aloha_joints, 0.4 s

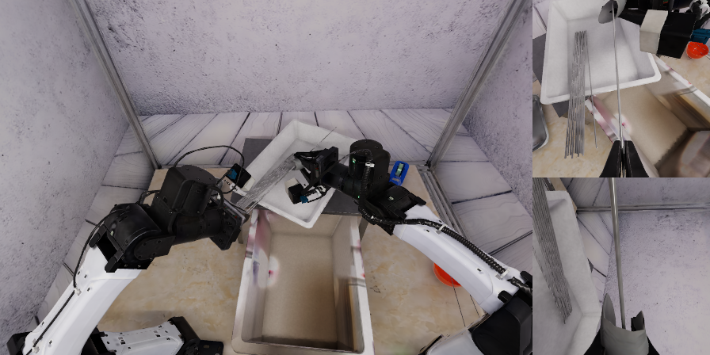R joints 38 88 84 -6 -14 -91, 365 25 388, 62 77 -16, 12 11 99, 21. L joints -40 60 92 -71 0 0, 195 143 378, 59 -49 -64, -64 -77 0, 2. Camera -150 43 883, 67 9 -74, 9 -100 -4
[-0.698, 1.054, 1.605, -1.241, -0.003, -0.006, 0.02, 0.667, 1.539, 1.459, -0.098, -0.252, -1.589, 0.22]

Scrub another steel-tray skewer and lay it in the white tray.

[-0.699, 1.031, 1.589, -1.260, -0.011, -0.016, 0.00, 0.465, 1.646, 1.555, -0.098, -0.434, -1.650, 0.19]
